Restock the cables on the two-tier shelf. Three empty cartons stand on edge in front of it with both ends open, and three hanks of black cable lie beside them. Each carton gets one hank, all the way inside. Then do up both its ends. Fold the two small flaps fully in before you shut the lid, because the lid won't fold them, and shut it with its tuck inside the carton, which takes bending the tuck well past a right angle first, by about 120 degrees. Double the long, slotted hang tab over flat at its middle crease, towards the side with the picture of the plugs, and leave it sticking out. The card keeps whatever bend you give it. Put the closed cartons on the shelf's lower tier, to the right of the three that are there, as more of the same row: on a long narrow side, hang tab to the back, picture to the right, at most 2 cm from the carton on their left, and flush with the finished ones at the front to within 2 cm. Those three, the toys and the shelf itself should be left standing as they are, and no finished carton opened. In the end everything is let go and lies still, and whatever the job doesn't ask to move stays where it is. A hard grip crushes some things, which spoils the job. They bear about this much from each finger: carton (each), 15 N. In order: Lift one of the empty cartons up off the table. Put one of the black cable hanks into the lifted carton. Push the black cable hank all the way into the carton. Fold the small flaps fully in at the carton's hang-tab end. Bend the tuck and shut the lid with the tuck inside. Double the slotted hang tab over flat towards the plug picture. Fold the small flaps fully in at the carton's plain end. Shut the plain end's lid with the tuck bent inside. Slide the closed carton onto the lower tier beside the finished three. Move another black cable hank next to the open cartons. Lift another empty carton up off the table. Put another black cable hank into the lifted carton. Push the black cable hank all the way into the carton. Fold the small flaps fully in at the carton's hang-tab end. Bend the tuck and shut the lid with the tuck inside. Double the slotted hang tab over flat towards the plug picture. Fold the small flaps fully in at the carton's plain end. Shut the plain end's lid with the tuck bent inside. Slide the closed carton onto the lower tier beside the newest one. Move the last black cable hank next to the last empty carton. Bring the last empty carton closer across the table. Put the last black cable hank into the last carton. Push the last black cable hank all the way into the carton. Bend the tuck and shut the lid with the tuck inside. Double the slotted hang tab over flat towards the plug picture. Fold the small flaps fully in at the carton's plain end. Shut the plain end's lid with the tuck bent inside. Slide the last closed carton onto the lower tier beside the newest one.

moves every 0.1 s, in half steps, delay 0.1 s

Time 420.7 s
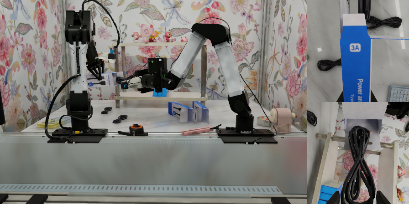C511 R476540587451503587486401496045 L435540601531595498475506403022

hold
hold
hold
hold
